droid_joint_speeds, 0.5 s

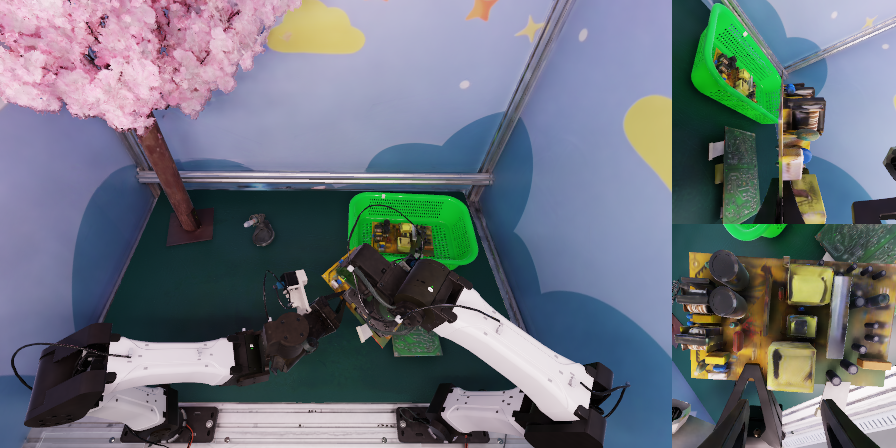R joints 56 68 83 -79 13 96, 172 -118 262, 41 20 -89, -59 -68 -43, 54. L joints -73 83 44 27 -33 -73, 208 -77 225, 75 -63 -17, -15 -42 90, 2. Camera -125 -54 879, 63 -1 -77, 0 -100 1

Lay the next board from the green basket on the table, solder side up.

[-0.22, -0.27, -0.21, 0.21, -0.12, -0.94, 0.57, -0.02, 0.02, 0.00, 0.03, -0.04, 1.72, 1.00]
